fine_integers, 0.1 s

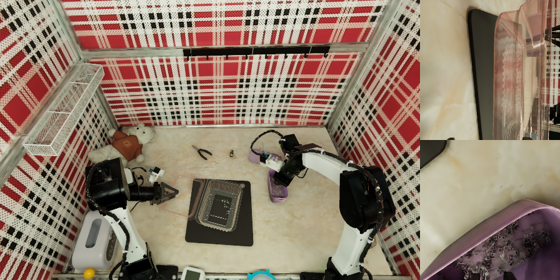R 362 -174 67, 13 18 -97, 81 -59 0, 18. L 295 261 49, 21 -90 -39, -9 -41 91, 47. Camera -148 64 899, 66 5 -75, 5 -100 -3
36205,-17391,6650,-26982,-13639,-3080,1822,29523,26129,4891,19789,540,2709,4747

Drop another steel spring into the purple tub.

35507,-15768,9346,-26803,-14182,-2762,1831,29505,26113,4897,19775,561,2686,4786
